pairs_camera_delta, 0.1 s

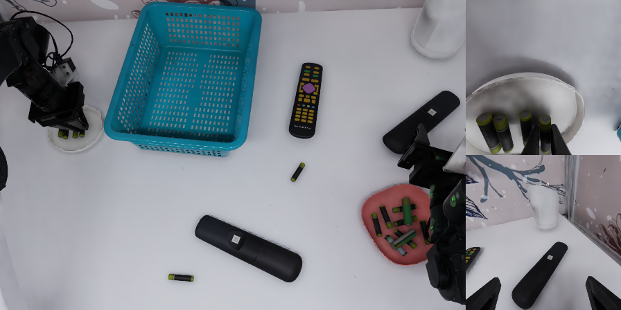R 359 -27 678, 27 -77 59, 96 28 -8, 87. L -317 -62 843, 25 48 84, 96 -21 -17, 9. Camera 724, -3 -47 -88

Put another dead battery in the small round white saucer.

R: position x=+0 y=+0 z=+0 | L: position x=+5 y=-4 z=+1 rotation rx=+1.6 ry=+1.9 rz=+0.1 grip=-9
